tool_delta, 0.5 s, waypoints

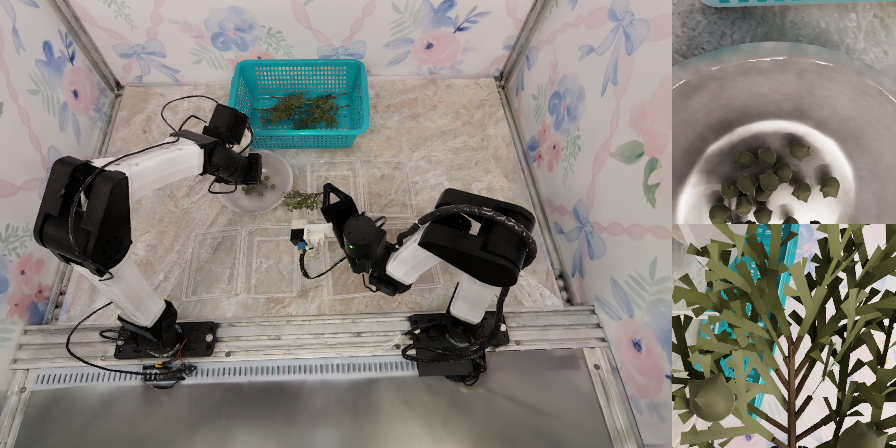R -12 702 447, -37 8 93, -23 -97 -1, 7. L -200 772 534, 18 90 40, 98 -16 -10, 25. Camera 838, 0 89 46, 100 0 0

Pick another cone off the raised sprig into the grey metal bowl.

R500500500500500500493 L506575392487503470499
